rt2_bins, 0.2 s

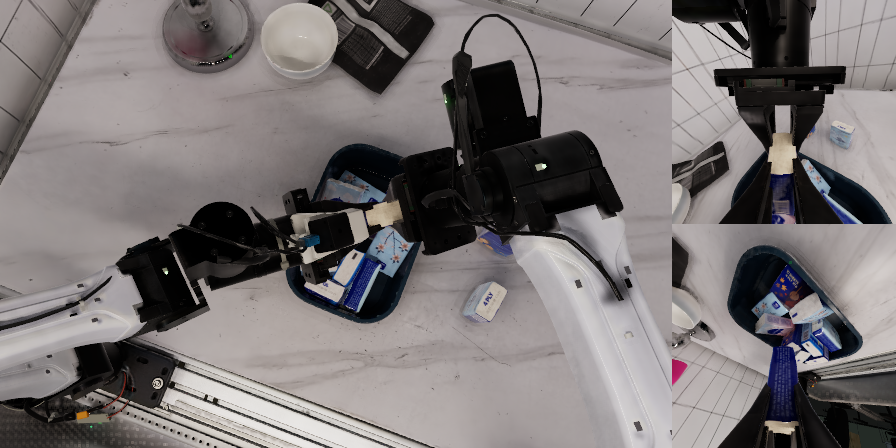R 304 -17 178, -6 45 -89, -80 -56 -23, 19. L 282 8 191, 61 -77 -19, -79 -56 -24, 19. Camera 145 0 751, 20 7 -98, 34 -94 0

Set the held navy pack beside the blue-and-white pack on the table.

0 127 128 129 130 129 127 214 128 128 126 129 128 128 139
